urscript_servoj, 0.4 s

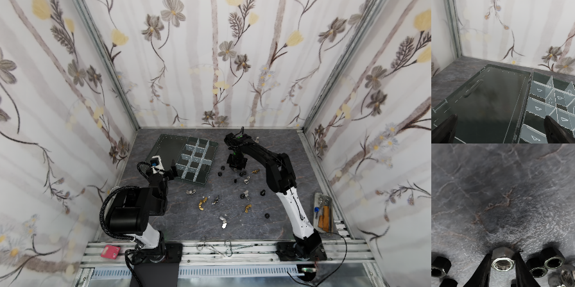R joints 30 143 123 -70 0 51, 413 -60 17, -2 -1 -100, -35 -94 1, 24. L joints 1 91 14 68 -6 -8, 377 323 132, 98 10 -16, 12 -98 12, 93. Camera -125 80 907, 63 -2 -77, -1 -100 2
servoj([0.5250, 2.4969, 2.1428, -1.2273, -0.0041, 0.8864]) # right
rq_move(189) # right
servoj([0.0242, 1.5961, 0.2463, 1.1860, -0.1129, -0.1445]) # left
rq_move(0) # left

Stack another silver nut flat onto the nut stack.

servoj([0.5038, 2.4614, 2.2599, -1.3687, -0.0070, 0.8497]) # right
rq_move(255) # right
